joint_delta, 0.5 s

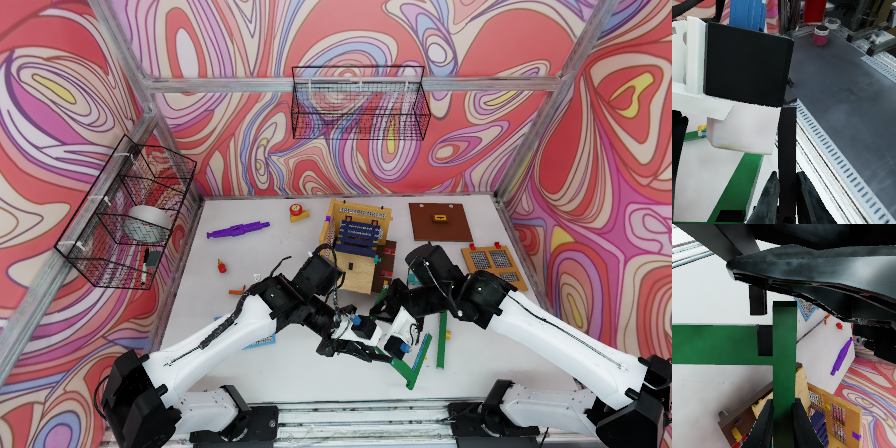R joints 46 70 63 -45 -24 -103, 177 -28 228, 11 69 -71, 36 64 68, 14. L joints -48 74 61 -48 55 56, 88 1 239, -41 -76 -50, -88 47 0, 12. Camera -119 63 905, 63 -1 -77, -2 -100 -1

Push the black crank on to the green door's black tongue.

R498502503491497492486 L506505508491507514488
